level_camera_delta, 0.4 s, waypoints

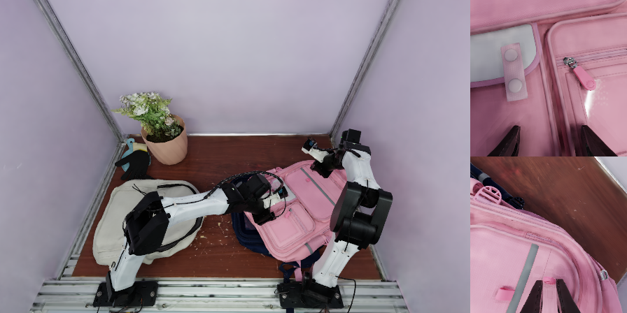R 313 728 553, -31 83 47, 66 -17 73, 11. L 120 775 381, 60 78 18, 27 1 -96, 56. Camera 876, -1 77 64, 100 1 0

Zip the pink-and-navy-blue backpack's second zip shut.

R424504511497451500489 L484525492494500510499
